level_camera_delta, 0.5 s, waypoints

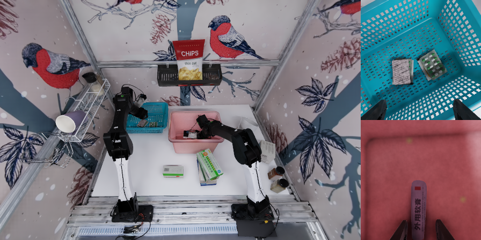R 79 865 527, -50 87 4, 7 0 100, 31. L -263 718 662, 21 89 41, 88 1 -47, 76. Camera 886, 0 76 65, 100 0 0

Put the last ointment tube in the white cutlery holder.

R509503496497502497501 L500500500500500500499
